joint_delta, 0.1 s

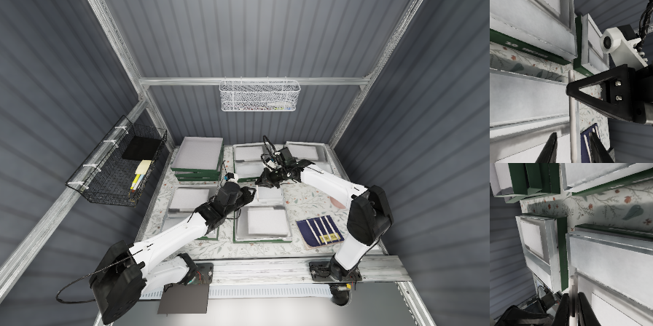R joints 29 105 82 -34 -36 43, 343 2 161, 7 72 -69, -3 -69 -73, 7. L joints -43 71 41 1 1 -62, 285 37 182, 62 -61 -49, -1 -63 78, 27. Camera -46 68 798, 63 0 -78, -1 -100 -1

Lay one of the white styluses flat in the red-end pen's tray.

R506506522559478542493 L500512504515492495501
